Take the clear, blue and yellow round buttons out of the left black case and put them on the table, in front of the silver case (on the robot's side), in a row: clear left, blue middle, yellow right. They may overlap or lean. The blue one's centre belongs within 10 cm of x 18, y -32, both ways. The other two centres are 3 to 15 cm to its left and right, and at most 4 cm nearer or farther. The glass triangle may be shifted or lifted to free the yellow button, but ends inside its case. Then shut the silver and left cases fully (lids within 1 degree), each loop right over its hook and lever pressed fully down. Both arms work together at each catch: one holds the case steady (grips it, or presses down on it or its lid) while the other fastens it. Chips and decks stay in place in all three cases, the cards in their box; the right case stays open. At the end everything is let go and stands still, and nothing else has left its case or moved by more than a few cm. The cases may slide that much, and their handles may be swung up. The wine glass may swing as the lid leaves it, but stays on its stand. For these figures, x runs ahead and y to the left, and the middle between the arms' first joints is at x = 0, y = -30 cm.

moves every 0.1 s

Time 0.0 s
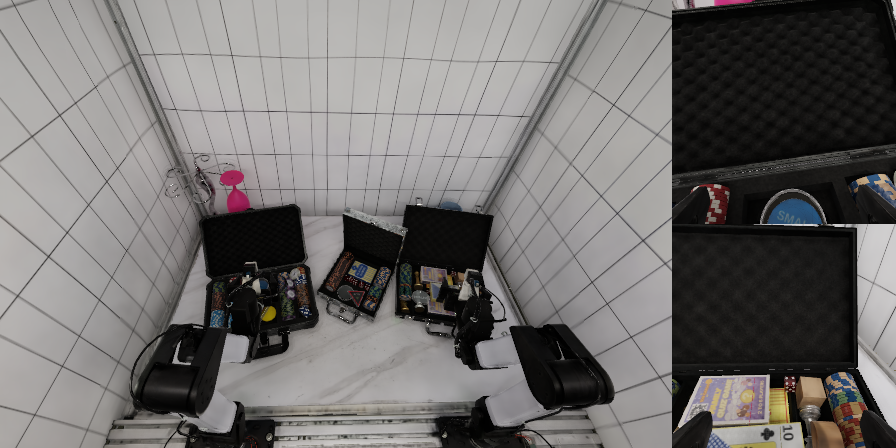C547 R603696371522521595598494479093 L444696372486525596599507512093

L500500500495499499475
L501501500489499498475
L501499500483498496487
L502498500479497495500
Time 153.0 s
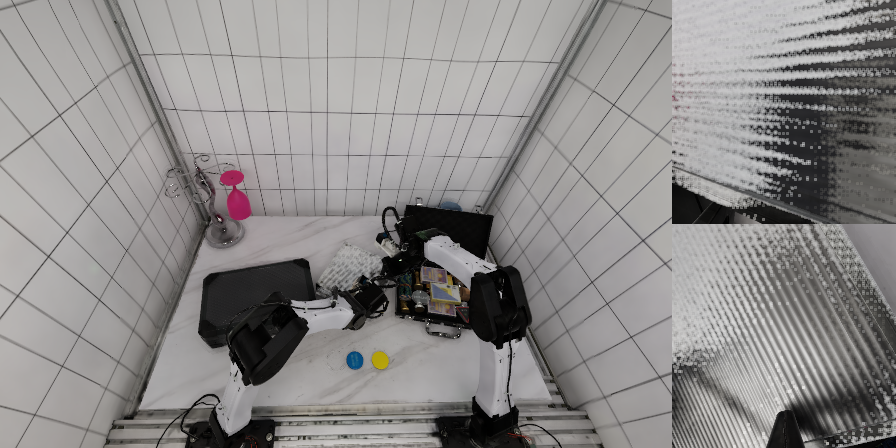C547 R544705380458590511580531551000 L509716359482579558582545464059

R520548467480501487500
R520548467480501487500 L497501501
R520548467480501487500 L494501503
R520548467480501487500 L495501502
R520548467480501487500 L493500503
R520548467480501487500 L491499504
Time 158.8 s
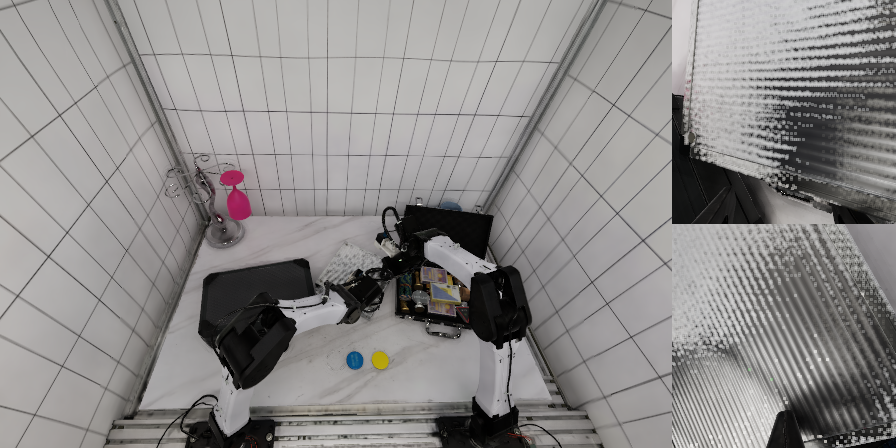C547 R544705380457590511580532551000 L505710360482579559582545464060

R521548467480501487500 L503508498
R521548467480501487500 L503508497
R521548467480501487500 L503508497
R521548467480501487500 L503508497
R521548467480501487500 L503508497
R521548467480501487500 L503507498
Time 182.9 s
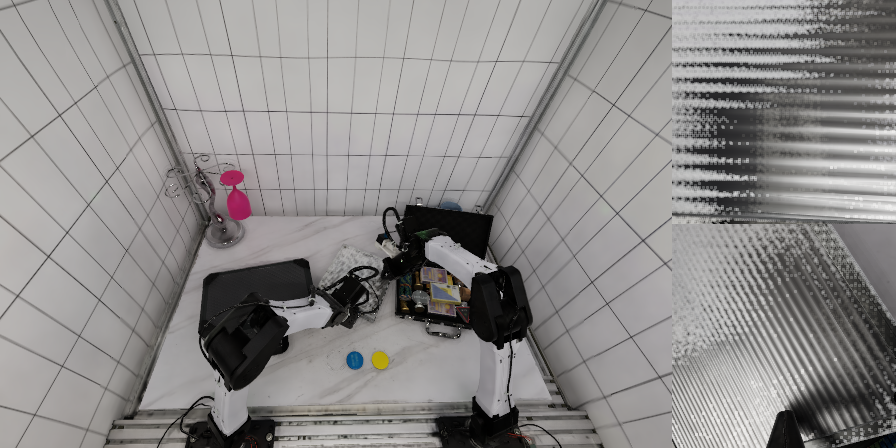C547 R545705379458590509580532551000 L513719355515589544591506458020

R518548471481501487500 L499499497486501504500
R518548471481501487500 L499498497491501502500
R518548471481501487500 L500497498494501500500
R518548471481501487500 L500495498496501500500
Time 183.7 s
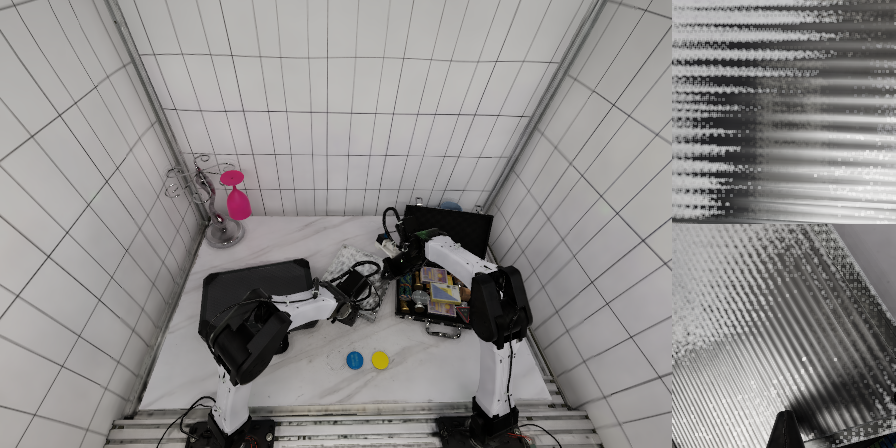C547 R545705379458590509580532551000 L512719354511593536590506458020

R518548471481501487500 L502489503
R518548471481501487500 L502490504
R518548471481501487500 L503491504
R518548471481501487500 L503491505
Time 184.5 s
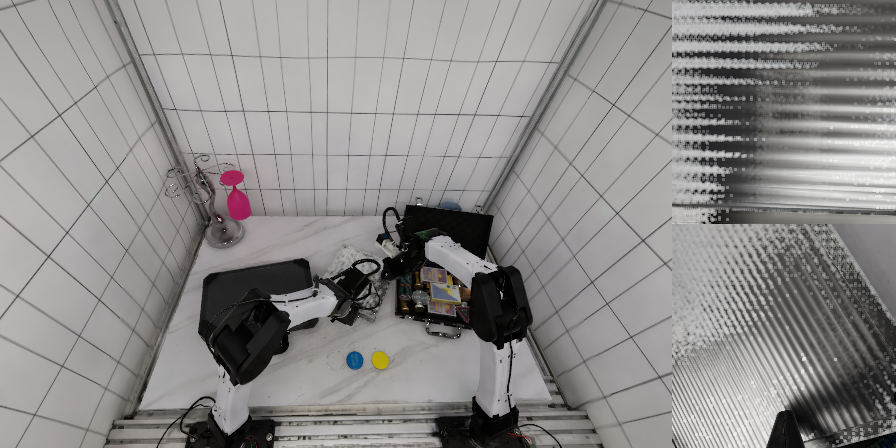C547 R545705379458590509580532551000 L512717353510594533590505458020

R518548471481501487500 L504494506502500497500
R518548471481501487500 L504494506503500498500
R518548471481501487500 L504494506503500498500
R518548471481501487500 L504495506503501498500
R518548471481501487500 L504495506503500498500
R518548471481501487500 L504495506503500498500
R518548471481501487500 L504495506503500498500
R518548471481501487500 L504495506503500498500
R518548471481501487500 L504495505503500498500
R518548471481501487500 L504495505503500498500
R518548471481501487500 L504495505503500498500
R518548471481501487500 L504495505503500498500
R518548471481501487500 L504495505503500498500
R518548471481501487500 L503498504502500498500
R518548471481501487500 L503501502502500498500
R518548471481501487500 L503503503502500498500
R518548471481501487500 L503506504502500498500
R518548471481501487500 L504507505
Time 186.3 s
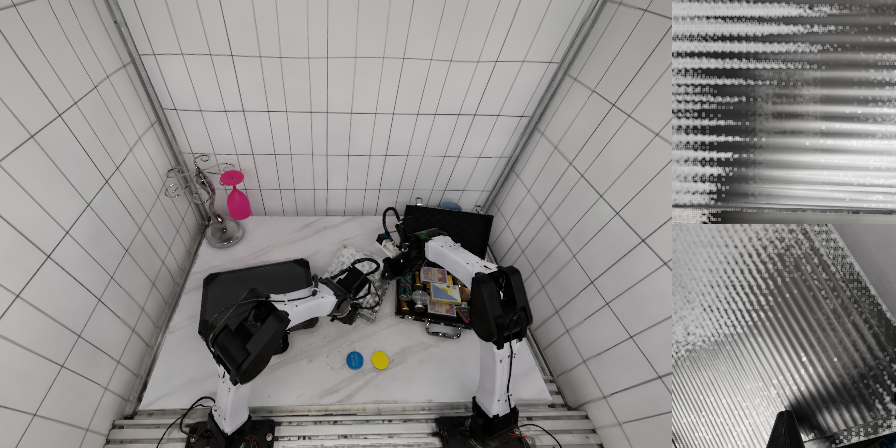C547 R545705379458590509580532551000 L512718353511594532590504458020

R518548471481501487500 L505507507502500498500
R518548471481501487500 L505507506
R518548471481501487500 L505507506
R518548471481501487500 L505506506
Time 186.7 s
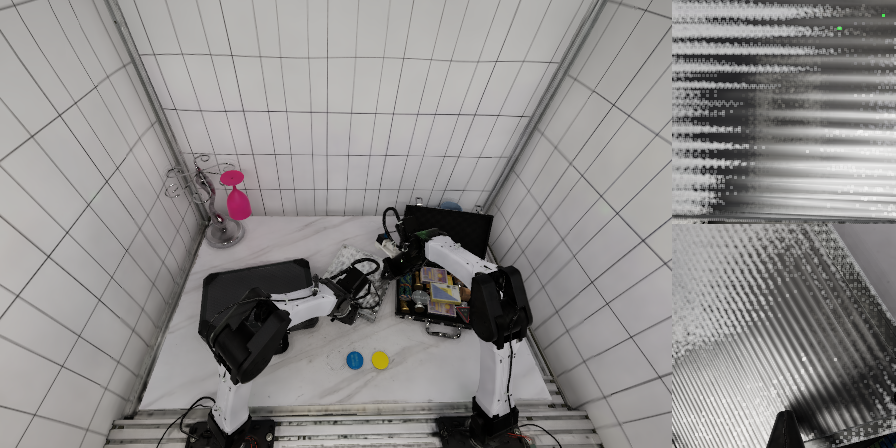C547 R545705379458590509580532551000 L512718354511594532590504458020

R518548471481501487500 L504505505
R518548471481501487500 L504504504
R518548471481501487500 L503503502
R518548471481501487500 L502502500
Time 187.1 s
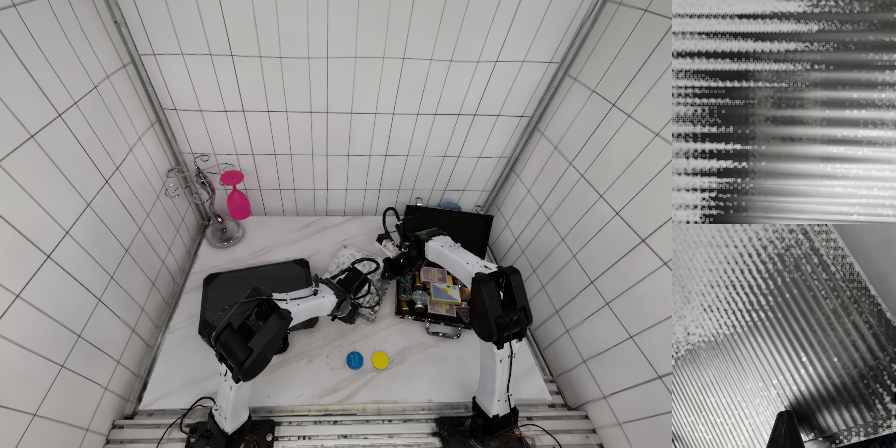C547 R545705379458590510580532551000 L512719355512594533590503458020

R518548471481501487500 L502502501
R518548471481501487500 L501501500
R518548471481501487500 L501500500
R518548471481501487500 L501498500
R518548471481501487500 L500497500
R518548471481501487500 L501496500
R518548471481501487500 L501495500
R518548471481501487500 L500495500
R518548471481501487500 L501495500
R518548471481501487500 L500495500
R518548471481501487500 L501495500
R518548471481501487500 L501495500
R518548471481501487500 L501495500
R518548471481501487500 L501495500
R518548471481501487500 L501495500
R518548471481501487500 L500495500501500500514
R518548471481501487500 L501495500
R518548471481501487500 L500495500501500500495
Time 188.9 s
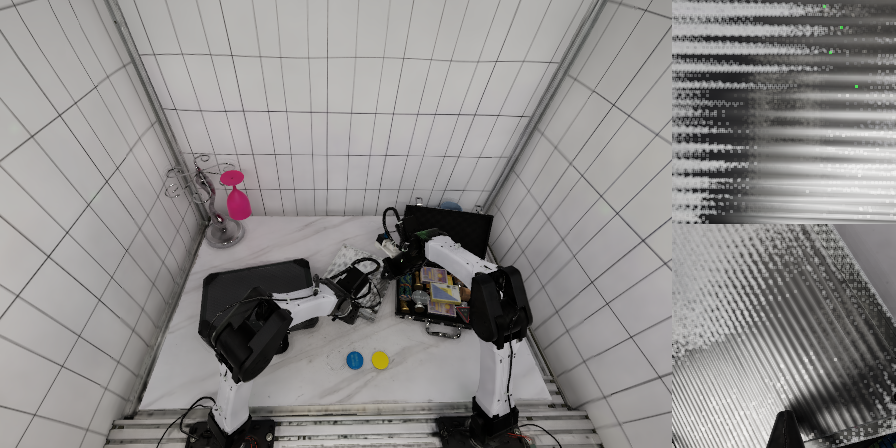C547 R545705379458590510580532551000 L513719355513593533590502457030

R518548471481501487500 L497495500501499501495
R518548471481501487500 L497496500501500501495
R518548471481501487500 L499496499500500500495
R518548471481501487500 L498496500500500501495
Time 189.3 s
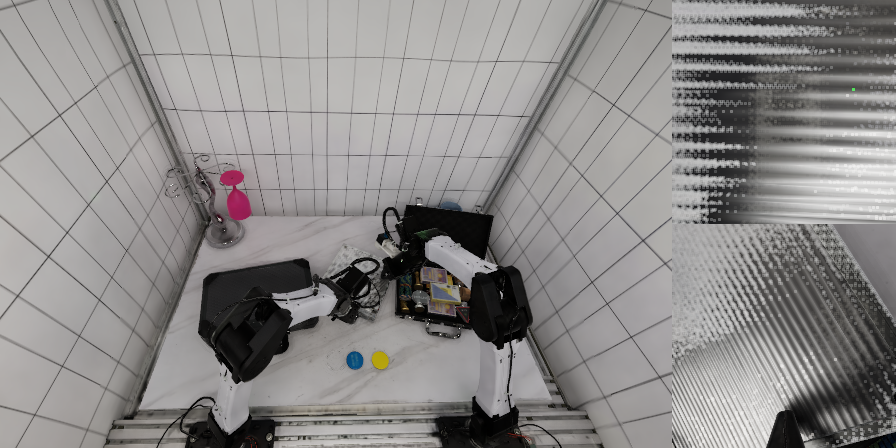C547 R545705379458590510580532551000 L513719355513593534590503457022

R518548471481501487500 L499496499
R518548471481501487500 L499496499
R518548471481501487500 L499496499
R518548471481501487500 L499495499
R518548471481501487500 L499494499
R518548471481501487500 L499493499
R518548471481501487500 L499492499
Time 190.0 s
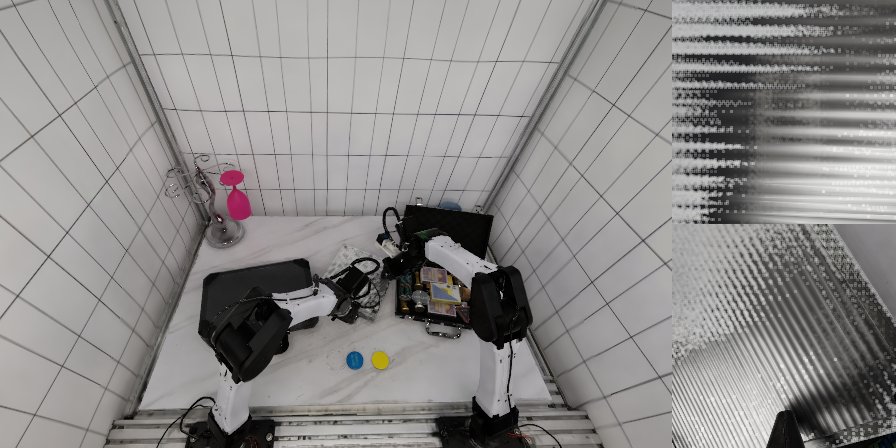C547 R545705379458590510580532551000 L513719355512593533590503457022

R518548471481501487500 L499491499
R518548471481501487500 L499490499
R518548471481501487500 L499491499
R518548470481501487500 L498495499
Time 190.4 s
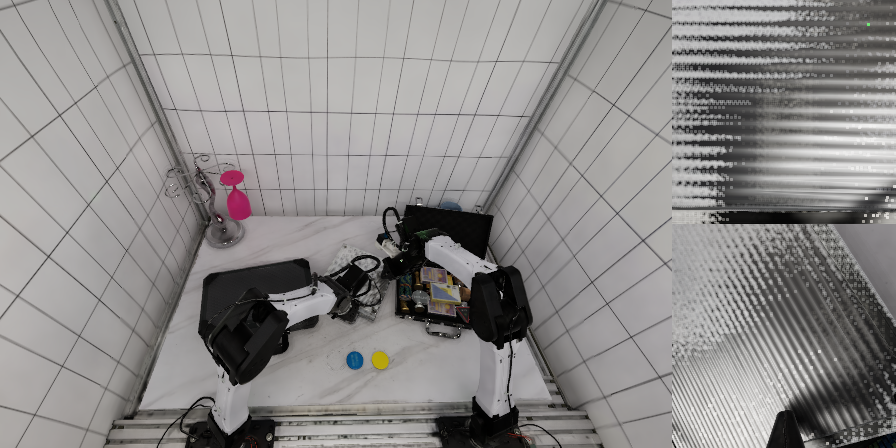C547 R545705379458590510580532551000 L513715355514593534590502456021

R518548470481501488500 L498501499
R518548470481501488500 L497503499
R518548470481501487500 L498503500
R518548470481501487500 L498503499
R518548470481501487500 L498503500
R518548470481501487500 L498503500
R518548470481501488500 L497503500
R518548470481501488500 L498503499500499501515
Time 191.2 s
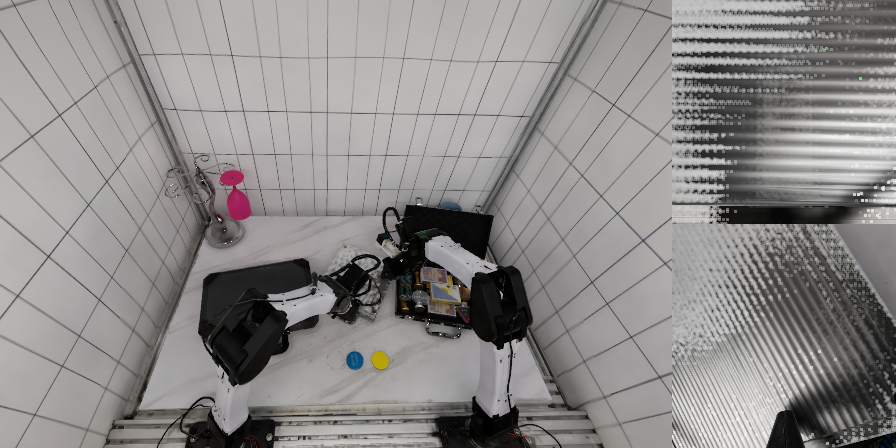C547 R545705379458590510580532551000 L513715355514593534590502456024

R518548470481501487500 L498503500500499501515
R518548470481501487500 L497503500500499501508
R518548470481501488500 L495504501
R518548470481501488500 L495504501
R518548470481501487500 L495504501
R518548470481501487500 L495503498503499500500
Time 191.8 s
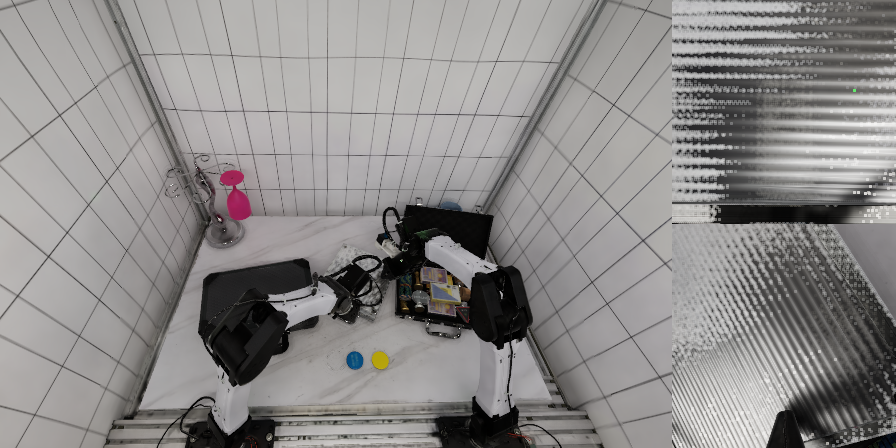C547 R545705379458590510580532551000 L514715355514593534590502456035

R518548470481501487500 L494502496507499498500
R518548470481501488500 L494501495512499495500
R518548470481501488500 L495501491514500493500
R518548470481501487500 L498502489515501492500
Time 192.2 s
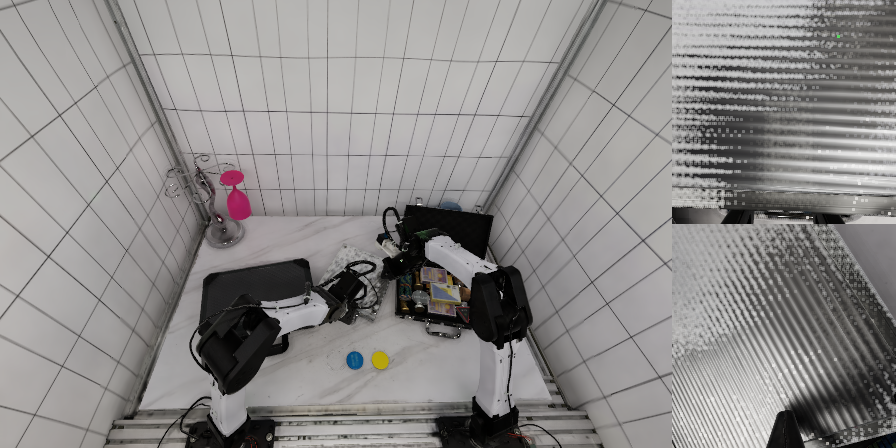C547 R545705379458590510580532551000 L512714357518586548591503460035

R518548470481501487500 L499504488515502492500
R518548470481501487500 L499506487514502493500
R518548470481501488500 L499507486513503494500
R518548470481501487500 L499508486507503497500
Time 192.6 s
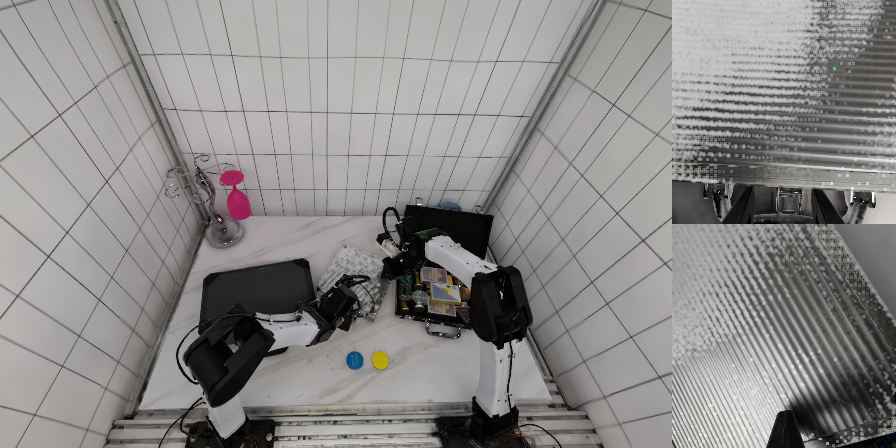C547 R545705379458590510580532551000 L511714356525573564592502462035

R518548470481501487500 L499508487502503500500
R518548470481501487500 L499508487498504502500
R518548470481501488500 L499508487497504502500
R518548470481501487500 L499509486497504502500
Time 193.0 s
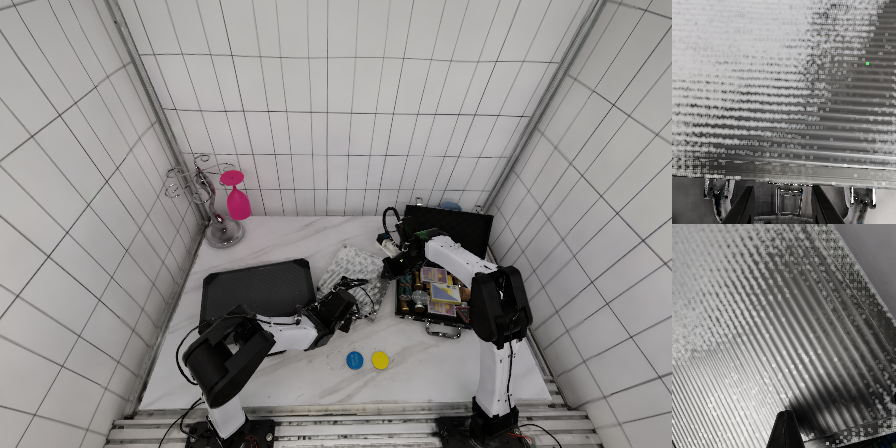C547 R545705379458590510580532551000 L511714356526571566592502462035

R518548470481501487500 L499508486497504502500
R518548470481501487500 L499508487497504503500
R518548470481501488500 L498510488496504503500
R518548470481501487500 L497512489495503504500
